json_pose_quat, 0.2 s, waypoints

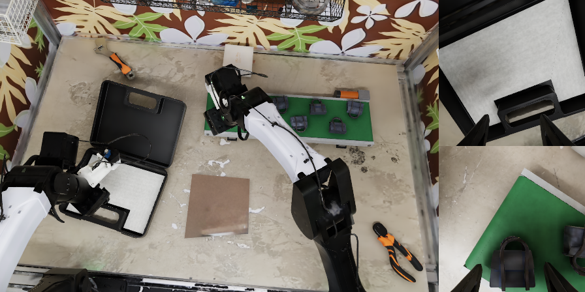R 471 9 60, 33 22 -92, 55 -83 0, 67. L 224 298 90, 15 -11 -98, -57 -82 1, 55. Camera 62 -3 875, 37 2 -93, 8 -100 1
{"right": {"position": [0.471, 0.009, 0.060], "rotation": [0.058, -0.938, -0.282, -0.191], "gripper": 0.067}, "left": {"position": [0.224, 0.298, 0.090], "rotation": [0.031, 0.951, -0.295, 0.088], "gripper": 0.055}}

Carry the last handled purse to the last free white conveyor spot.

{"right": {"position": [0.466, 0.007, 0.086], "rotation": [0.058, -0.939, -0.282, -0.188], "gripper": 0.068}, "left": {"position": [0.224, 0.298, 0.091], "rotation": [0.029, 0.952, -0.292, 0.091], "gripper": 0.054}}
